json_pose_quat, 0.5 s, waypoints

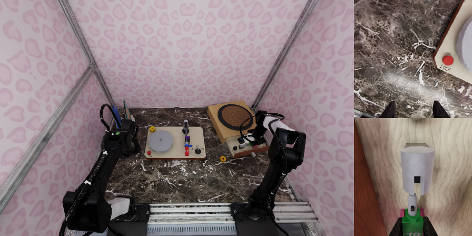R 372 -422 48, 1 -7 -100, 98 20 -1, 22. L 254 304 175, 25 11 -96, 42 -91 1, 42. Camera -115 61 888, 65 0 -76, -1 -100 -1
{"right": {"position": [0.372, -0.422, 0.048], "rotation": [0.024, 0.630, 0.775, -0.025], "gripper": 0.022}, "left": {"position": [0.254, 0.304, 0.175], "rotation": [0.027, -0.967, -0.213, -0.137], "gripper": 0.042}}

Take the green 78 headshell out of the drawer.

{"right": {"position": [0.372, -0.418, 0.091], "rotation": [0.025, 0.634, 0.773, -0.019], "gripper": 0.019}, "left": {"gripper": 0.043}}
